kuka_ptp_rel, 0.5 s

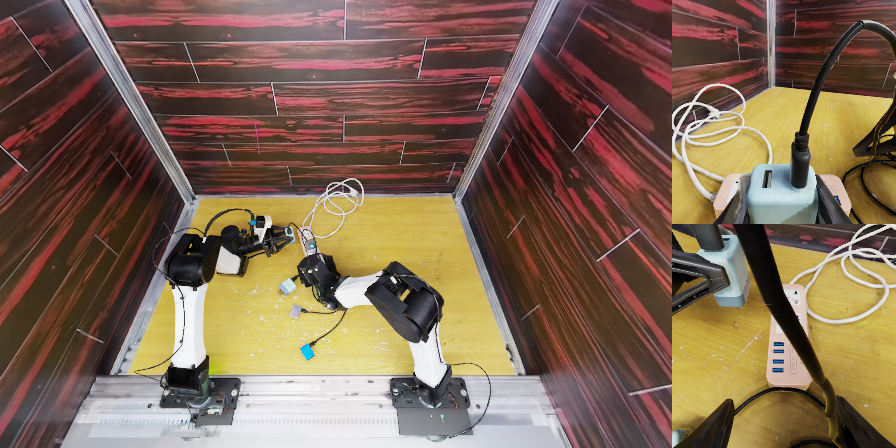R joints 49 113 56 21 26 16, 373 19 69, 81 27 -52, 33 -95 2, 73. L joints -5 136 63 80 66 -8, 462 108 107, 31 -95 3, -95 -31 2, 41. Camera -128 -64 891, 63 1 -78, 0 -100 -1

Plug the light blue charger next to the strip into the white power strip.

R: PTP_REL {A1 0.87, A2 -1.27, A3 -1.15, A4 -0.32, A5 0.74, A6 0.58}
R: GRIP(72.5)
L: PTP_REL {A1 -3.62, A2 1.44, A3 3.43, A4 -2.82, A5 -3.59, A6 0.83}
L: GRIP(0.0)
